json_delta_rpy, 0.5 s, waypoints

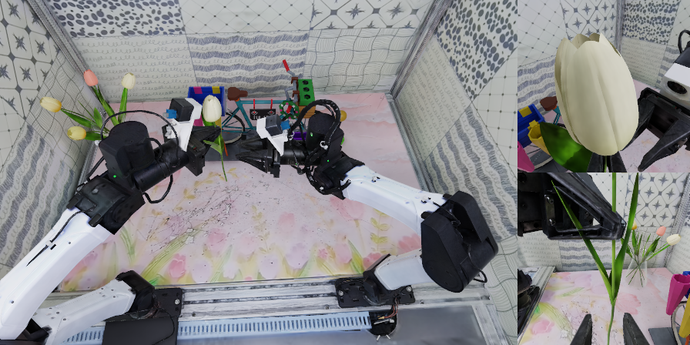R 273 25 305, 12 99 -3, 99 -12 4, 22. L 278 79 372, 68 -71 -18, -72 -69 -1, 1. Camera -117 2 858, 51 -2 -86, -5 -100 -1

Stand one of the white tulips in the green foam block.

{"right": {"position": {"x": 9.0, "y": 50.7, "z": -3.8}, "rotation": {"roll": 1.6, "pitch": -2.9, "yaw": 0.7}, "grip": 0.24}, "left": {"position": {"x": -0.8, "y": 0.6, "z": 1.2}, "rotation": {"roll": -0.1, "pitch": -0.1, "yaw": -0.1}, "grip": 0.00}}
